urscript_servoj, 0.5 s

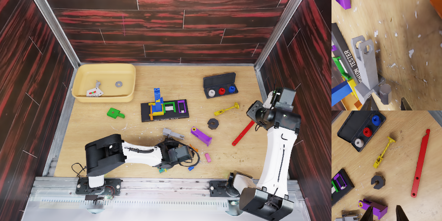R joints -21 63 73 -67 -12 22, 261 -360 258, 57 1 -82, -50 -79 -36, 26. L joints -75 108 58 -20 -43 38, 210 -24 40, 72 -6 -70, -67 23 -71, 33. Camera -137 -15 981, 49 2 -87, 2 -100 -1
servoj([-0.3593, 1.1076, 1.2802, -1.1627, -0.2048, 0.3782]) # right
rq_move(184) # right
servoj([-1.3104, 1.8773, 1.0112, -0.3501, -0.7421, 0.6718]) # left
rq_move(165) # left

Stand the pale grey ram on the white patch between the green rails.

rq_move(186) # right
servoj([-1.2773, 1.9165, 1.0128, -0.2954, -0.7298, 0.6981]) # left
rq_move(163) # left
